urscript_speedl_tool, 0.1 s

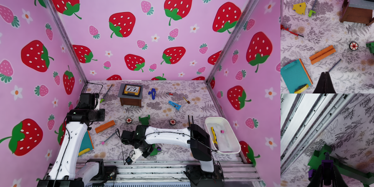R 18 807 228, 9 100 4, -66 3 75, 17. L -244 663 385, 0 86 50, 100 0 0, 0. Camera 885, -1 77 64, 100 1 0

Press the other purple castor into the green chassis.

speedl(in_tool([0.006, 0.001, 0.038, -0.01, -0.03, 0.02]), a=5) # right
rq_move(255) # right
speedl(in_tool([0.000, 0.000, 0.000, 0.00, 0.00, 0.00]), a=5) # left
rq_move(255) # left
